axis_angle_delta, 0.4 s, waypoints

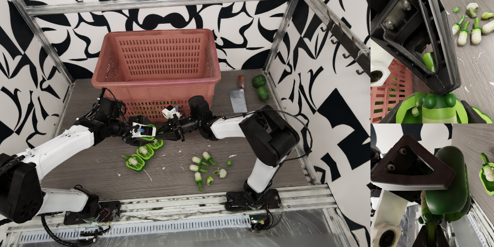R 218 37 189, -23 96 -13, -5 -14 -99, 11. L 248 68 162, 18 -78 -60, -86 17 -48, 66. Camera -186 -45 841, 57 -3 -82, -7 -100 -2

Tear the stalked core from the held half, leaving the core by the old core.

right position: 0.1 0.0 0.3; rotation: 0.54 -0.84 -0.07 0.7; gripper: 0.0
left position: 0.0 0.0 0.0; rotation: 0.43 0.90 -0.02 0.1; gripper: 6.3
